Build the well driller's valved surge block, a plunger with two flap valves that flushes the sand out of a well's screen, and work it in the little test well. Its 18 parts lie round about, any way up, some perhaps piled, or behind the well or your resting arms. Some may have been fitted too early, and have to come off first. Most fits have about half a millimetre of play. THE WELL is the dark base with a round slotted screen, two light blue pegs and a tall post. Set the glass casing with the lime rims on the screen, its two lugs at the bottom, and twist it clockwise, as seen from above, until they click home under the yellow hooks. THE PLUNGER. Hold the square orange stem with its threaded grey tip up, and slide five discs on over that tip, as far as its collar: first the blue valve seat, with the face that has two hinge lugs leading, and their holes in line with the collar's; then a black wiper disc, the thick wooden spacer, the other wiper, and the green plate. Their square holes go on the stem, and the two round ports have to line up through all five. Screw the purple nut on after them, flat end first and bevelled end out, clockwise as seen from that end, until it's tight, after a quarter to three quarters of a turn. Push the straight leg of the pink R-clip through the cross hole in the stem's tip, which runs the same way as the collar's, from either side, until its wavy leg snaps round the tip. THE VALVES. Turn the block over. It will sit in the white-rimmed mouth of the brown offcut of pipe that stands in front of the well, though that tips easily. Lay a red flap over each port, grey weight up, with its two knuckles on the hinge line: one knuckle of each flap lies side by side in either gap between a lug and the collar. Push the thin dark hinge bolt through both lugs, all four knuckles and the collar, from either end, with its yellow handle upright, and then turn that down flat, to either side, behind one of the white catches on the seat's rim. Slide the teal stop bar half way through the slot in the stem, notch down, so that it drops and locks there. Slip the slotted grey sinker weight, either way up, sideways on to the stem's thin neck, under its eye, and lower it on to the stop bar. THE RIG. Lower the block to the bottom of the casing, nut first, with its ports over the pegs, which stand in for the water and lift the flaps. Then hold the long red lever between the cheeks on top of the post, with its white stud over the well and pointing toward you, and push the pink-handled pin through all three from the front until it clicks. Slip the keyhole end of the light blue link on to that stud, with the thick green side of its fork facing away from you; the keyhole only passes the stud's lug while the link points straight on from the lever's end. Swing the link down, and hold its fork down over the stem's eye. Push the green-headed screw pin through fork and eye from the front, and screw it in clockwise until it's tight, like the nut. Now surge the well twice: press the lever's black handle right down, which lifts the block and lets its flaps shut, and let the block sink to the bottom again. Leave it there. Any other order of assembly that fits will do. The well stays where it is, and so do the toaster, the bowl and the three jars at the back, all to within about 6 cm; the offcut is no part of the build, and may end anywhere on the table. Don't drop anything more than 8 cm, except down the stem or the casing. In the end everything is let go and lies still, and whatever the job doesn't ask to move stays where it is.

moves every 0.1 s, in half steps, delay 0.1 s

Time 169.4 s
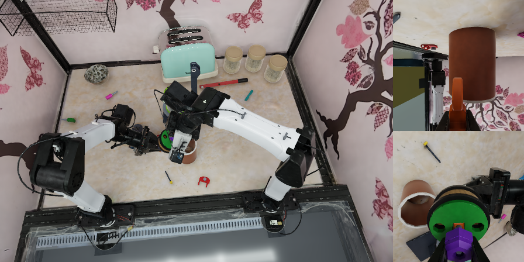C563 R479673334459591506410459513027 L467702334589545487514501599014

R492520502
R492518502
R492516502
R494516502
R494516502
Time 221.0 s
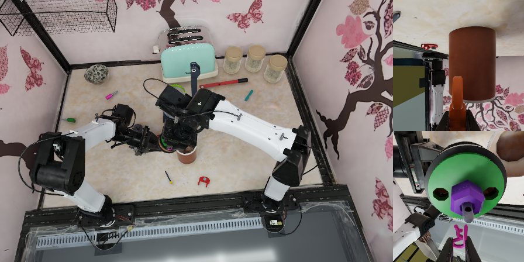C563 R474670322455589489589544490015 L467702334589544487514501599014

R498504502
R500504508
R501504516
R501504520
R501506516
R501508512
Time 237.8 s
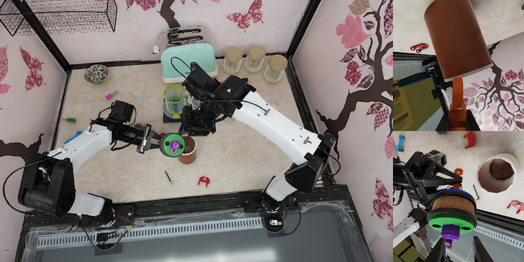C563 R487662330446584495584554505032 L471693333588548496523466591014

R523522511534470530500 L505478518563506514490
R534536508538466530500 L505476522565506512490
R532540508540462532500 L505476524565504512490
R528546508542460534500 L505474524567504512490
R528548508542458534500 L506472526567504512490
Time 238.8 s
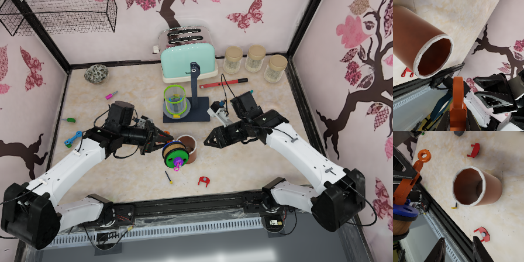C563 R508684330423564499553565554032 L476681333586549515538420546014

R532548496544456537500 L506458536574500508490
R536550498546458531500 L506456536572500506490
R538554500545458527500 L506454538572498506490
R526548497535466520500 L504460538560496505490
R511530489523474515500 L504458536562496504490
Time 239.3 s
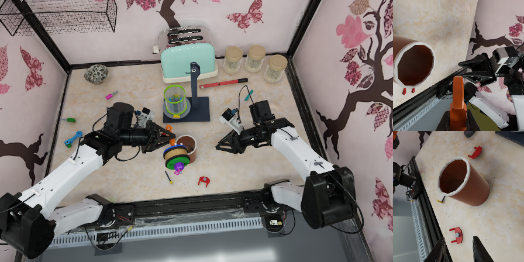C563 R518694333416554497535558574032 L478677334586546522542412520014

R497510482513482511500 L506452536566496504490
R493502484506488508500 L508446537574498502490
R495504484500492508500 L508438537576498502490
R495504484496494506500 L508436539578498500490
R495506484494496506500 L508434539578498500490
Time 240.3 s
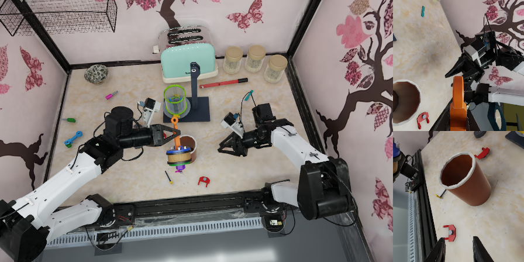C563 R518696331414550494524552582032 L482668335589533532544419461014

L506432536584496495490
L506432534587496493490
L506434534587494491490
L508436533587494491490
L508436531587494489490
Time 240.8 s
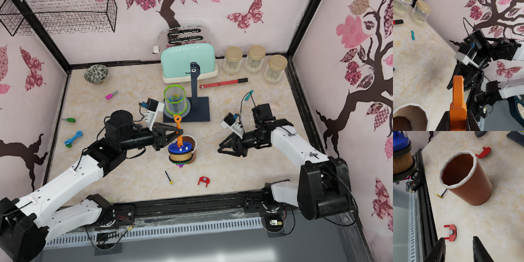C563 R518696331414550493524553582032 L485666336592522534540438432014

L508440533587494489490
L508448531587494489490
L508452529587496491490
L509450523585498491490
L505450522575496490490
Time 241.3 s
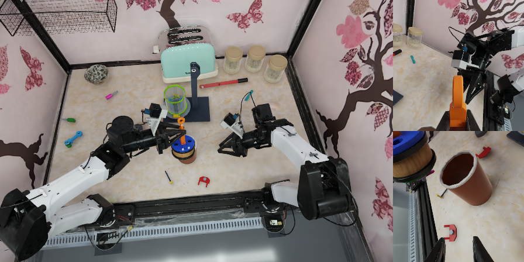C563 R518696331414550493524553582032 L488666337594511532534465413014

L501452522563494490490
L499458522553492491490
L499462522546490493490
L499468524544488493490
L497468524539488492490
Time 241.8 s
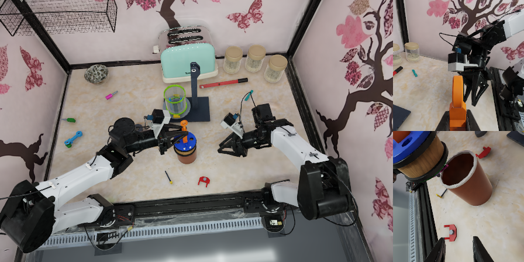C563 R518696331414550493524553582032 L489666337596506528529485406014

L495466526533486490490
L495460524529486490490
L495456524529486490490
L493458524527486490490
L493458524525484489490
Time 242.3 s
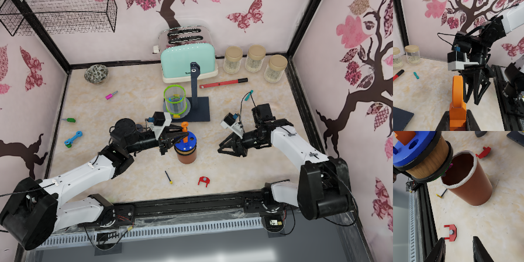C563 R518696331414550493524553582032 L490667337596505527528490404014

L493460524523486489490
L495466520519486489490
L495472516515490491490
L495480512508492494490
L498488506504496496490
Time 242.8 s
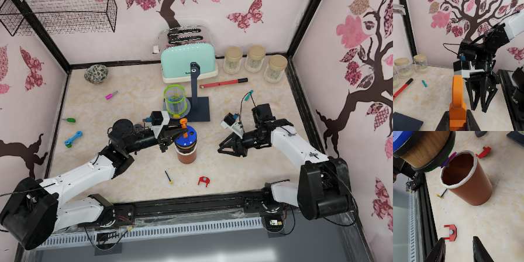C563 R518696331414550493524553582032 L489663340595499532532498405014

L500494502
hold
hold
hold
hold
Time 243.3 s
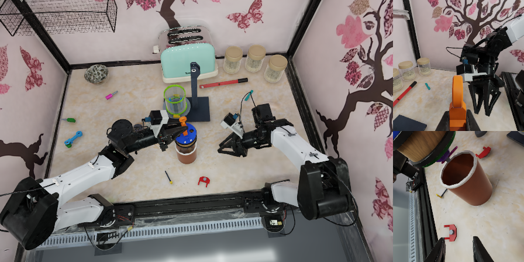C563 R518696331414550493524553582032 L489662340594497534534499406014

L498516500498496502490
L496532504498492502490
L494532504498492502490
L496532504502496500490
L498522504504498498490
L500512502506498496490
L500510500
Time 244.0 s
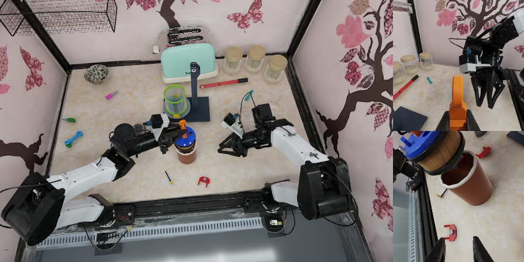C563 R518696331414550493524553582032 L488669341593499537537498407014

L500508500
L500510500502500498490
L500516500
L500516498
L500516498500500502490
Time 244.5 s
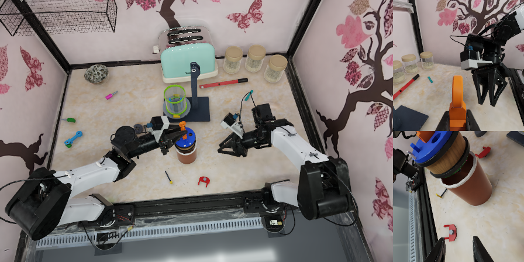C563 R518696331414550493524553582032 L488671341593498537537499407014

L500512498
L500504498
L500504498
L500504498
L500504498
L500504498
L500504498
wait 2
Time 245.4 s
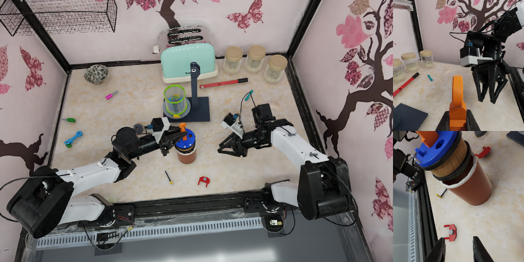C563 R518696331414550493524553582032 L488673341593499537537499407014

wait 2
L502504500500504498490
L504508498500506498490
L504508498
L504502494
L502494494
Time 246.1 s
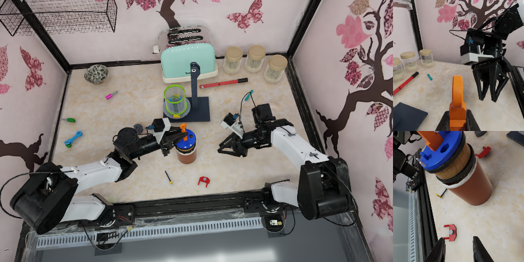C563 R518696331414550493524553582032 L488675341593499537537499407014

L502494494
L502496496
L502496494
L502498496
hold
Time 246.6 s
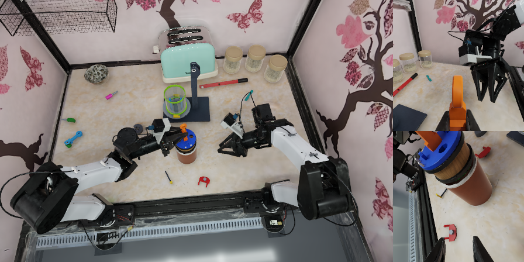C563 R518696331414550493524553582032 L488674341593498536536499407014

hold
hold
hold
hold
hold
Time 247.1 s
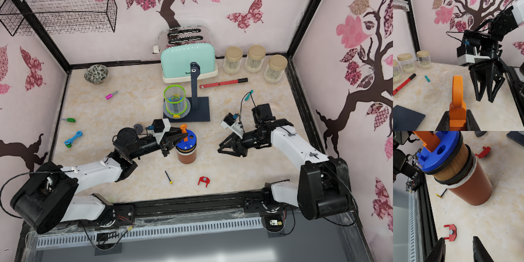C563 R518696331414550493524553582032 L489674340594498535535499406014

L498490502
L496482502
L496488504
L496494504
L496498504
L498498504
L498498504
L498498504
L498498504
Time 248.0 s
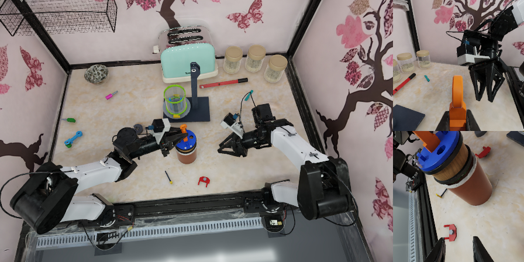C563 R518696331414550493524553582032 L488674340594498535535499406014

L498498502
L498498502
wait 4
L500500500
L500504500
L500508500
L500512500
L498518500
L498522498
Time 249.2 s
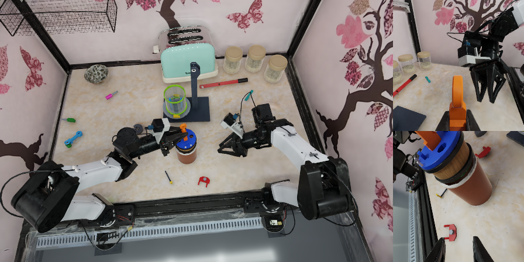C563 R518696331414550493524553582032 L488674341594497535535499406014

L498520498
L498516498
L498510498
L498512498
L498512498
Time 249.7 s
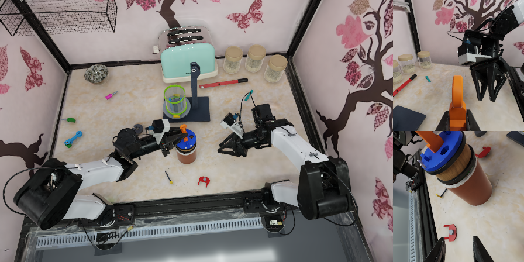C563 R518696331414550493524553582032 L488675341594497535535500406014

L498512498
L498510498
L500510500
L500510500
L500508500
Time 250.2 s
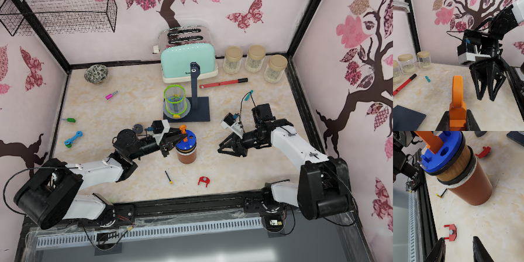C563 R518696331414550493524553582032 L488676340594497535535500406014

L500504500
hold
hold
L500500500498500500526
L500500500498500500526
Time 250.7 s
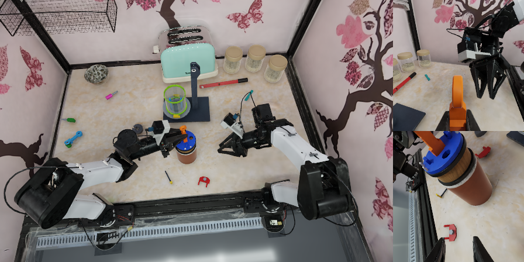C563 R518696331414550493524553582032 L488677340594498535535499406016

L500500500498500500522
hold
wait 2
L484502493
L467504484498502502500
L455508477
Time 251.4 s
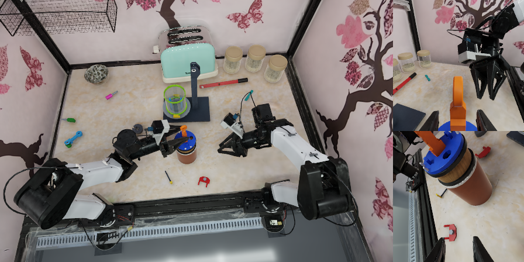C563 R518696331414550493524553582032 L486675340593496536536499407039

L459516474496504506500
L469522474494506506500
L483526481492506508500
L485528485492506506500
L485526487492504506500
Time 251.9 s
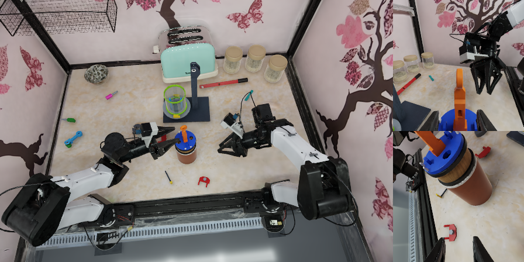C563 R518696331414550493524553582032 L480674338593495536536500407039

L483524487494502506500
L483518485496502504500
L483518487496502504500
L483522489494502506500
L489522489494502506500
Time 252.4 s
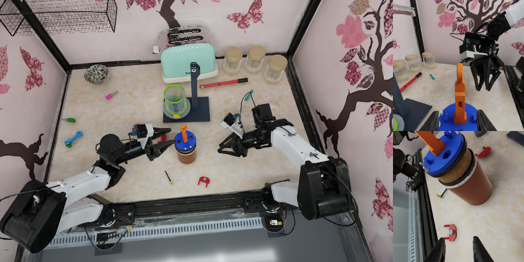C563 R518696331414550493524553582032 L476674337593495536536501407039

L495522490494504506500
L498524492494504506500
L498526494492504506500
L498526494494502504500
L500524494494502504500
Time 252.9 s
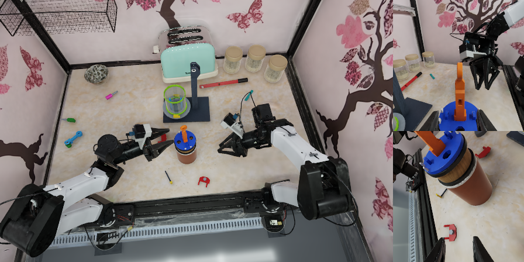C563 R518696331414550493524553582032 L475674336593496536536500407039

L500520496494502504500
L500512498
L500508500
L500506500
hold
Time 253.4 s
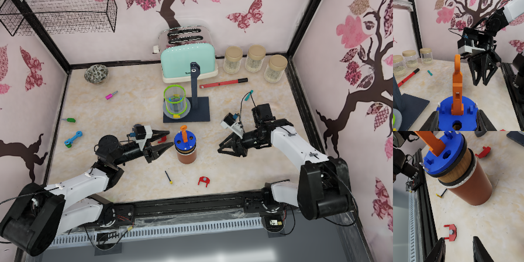C563 R518696331414550493524553582032 L475676336594498535535498406039

hold
hold
R512498505498508496500 L496508504492494506500
R522494509499514490500 L492516506483490509500
R531492514497520484500 L490520507479484513500
R537490516497522480500 L487520511477482515500
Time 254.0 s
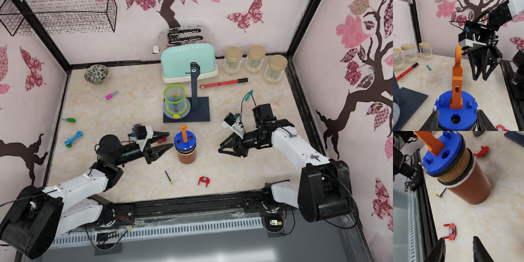C563 R520696331415553496528552581032 L474679335593503537537493407039

R541490518495522480500 L487522515475480517500
R541488522497522478500 L487520517473478516500
R541488520497524478500 L485516515475478517500
R541486520497524478500 L485516513475478517500
R553480527497530474500 L481510513473474518500
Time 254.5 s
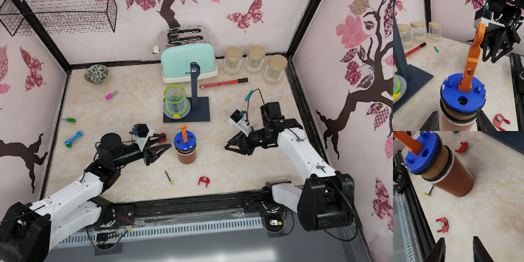C563 R526695333421562505543549576032 L471684336587518545548484414039

R564474534500536470500 L479504513469472520500
R572470538500540466500 L475500515467468522500
R576470536500542464500 L473502512465466522500
R576472534498544464500 L471510510461466524500
R580474535498546462500 L469514508461466524500
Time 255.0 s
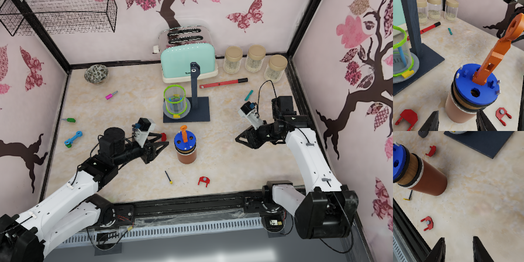C563 R536689339436574521566539564032 L468686338576538552563477425039

R582472535498548462500 L469512508461466524500
R584468537498548462500 L470514506461466524500
R584466537500548462500 L470514506459464524500
R586466535500548462500 L470512506459464524500
R586468535498550462500 L472512506461464524500
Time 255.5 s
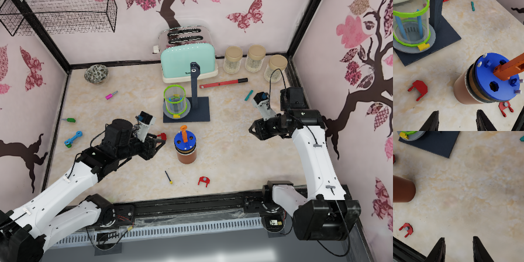C563 R549684345461585535587522544032 L463689339559561552578472444039

R588470535498550462500 L472512504461464524500
R580468539500548468500 L472514506461466524500
R570464538501544474500 L473514508463464524500
R550472531503532482500 L475518511463464524500
R535482520503522488500 L477520511463464524500
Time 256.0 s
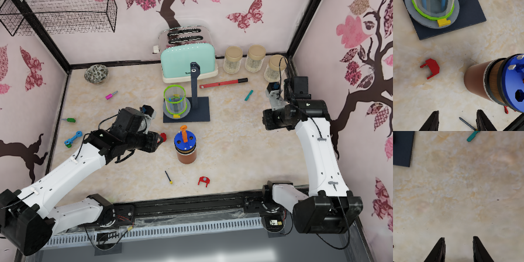C563 R560678351487590541598505521032 L459692341540581543590473467039

R523490511502514492500 L479524515463466524500
R517492511502510494500 L481528517463466524500
R513490513502508496500 L485538523463466524500
R511490513502506496500 L484544527462464526500
R509490511 L488552533464464526500
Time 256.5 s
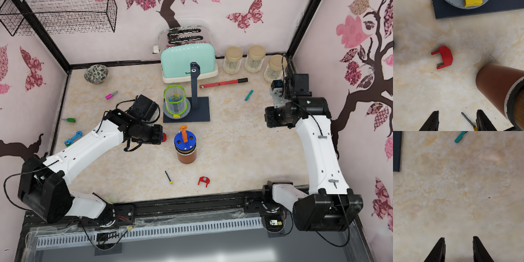C563 R563678352493591541599501515032 L458700345521594526598481490039

R508494506 L490550533469466524500
R504496504 L490542527473472520500
L491530524481476517500
L491522522485480515500
L493516518489484513500
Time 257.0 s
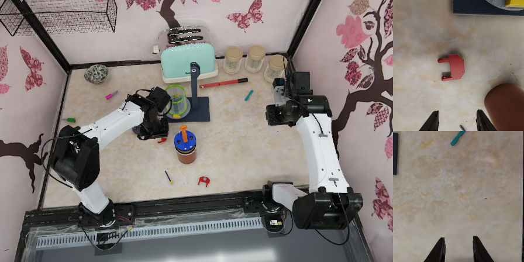C563 R564677353495591542599500513032 L459710351508599510599491507039

L493514516491486512500
L491512512491488512500
L489510511491488512500
L491508512493490512500
L491508512493490512500
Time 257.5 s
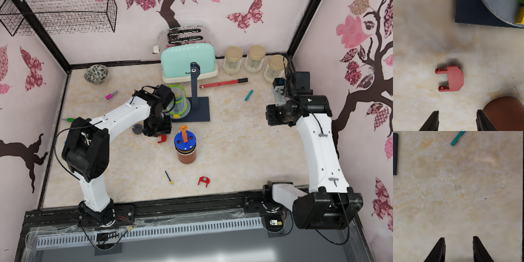C563 R564677353495591542599500513032 L460714355505600506599494513039

L492510508493490512500
L490506505493492510500
L488502501495492510500
L486498499498494508500
L488496499498494508500
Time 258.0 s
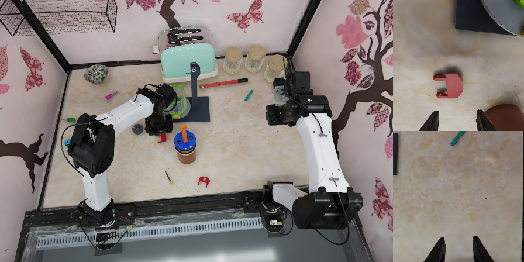C563 R564677353495591542599500513032 L460716356503600503599496515039

L488496499498494508500
L488496499498496508500
L490498499498496508500
L492500498498498506500
L494502498
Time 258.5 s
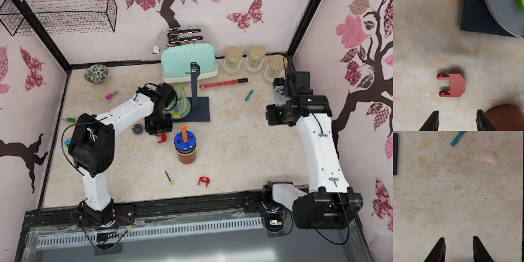C563 R564677353495591542599500513032 L459715357501600503599499517039

hold
hold
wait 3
L502506502
L502512500500498498500
L502518502
